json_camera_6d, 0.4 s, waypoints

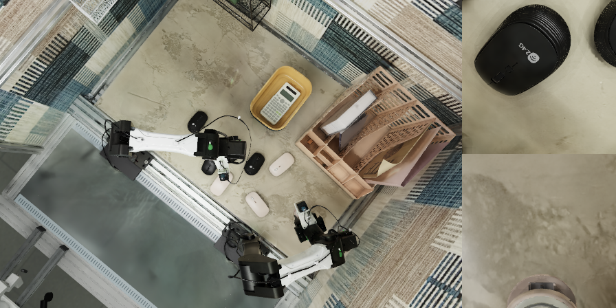R 261 232 1066, -18 -36 92, 91 -42 2, 35. L -25 -28 1058, 16 -6 99, -98 12 17, 75. Camera 1187, -2 -6 -100
{"right": {"position": [0.261, 0.232, 1.066], "rotation": [-0.379, -0.835, -0.399, 0.908, -0.419, 0.015], "gripper": 0.035}, "left": {"position": [-0.025, -0.028, 1.058], "rotation": [0.134, 0.990, 0.041, -0.978, 0.125, 0.166], "gripper": 0.075}}

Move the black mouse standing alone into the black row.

{"right": {"position": [0.261, 0.232, 1.066], "rotation": [-0.379, -0.835, -0.399, 0.908, -0.419, 0.015], "gripper": 0.020}, "left": {"position": [-0.081, 0.033, 1.089], "rotation": [-0.485, 0.874, -0.038, -0.875, -0.484, 0.036], "gripper": 0.076}}
